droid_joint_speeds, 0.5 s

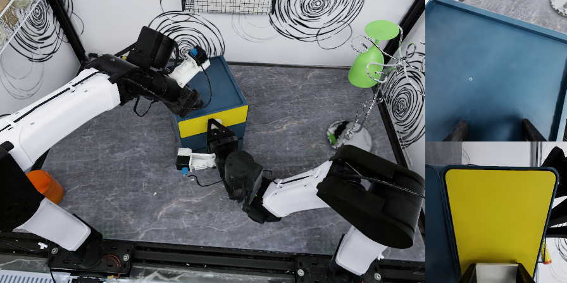R joints 61 101 34 65 38 -90, 297 22 190, 92 40 -2, 1 2 100, 36. L joints -29 88 79 -40 11 14, 353 78 235, 46 -47 -75, -72 -69 -1, 55. Camera -117 -7 763, 54 4 -84, 7 -100 0

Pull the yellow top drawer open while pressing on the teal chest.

[0.26, -0.22, -0.29, 0.09, 0.42, 0.01, 0.73, 0.00, 0.00, 0.00, 0.00, 0.00, 0.00, 0.42]
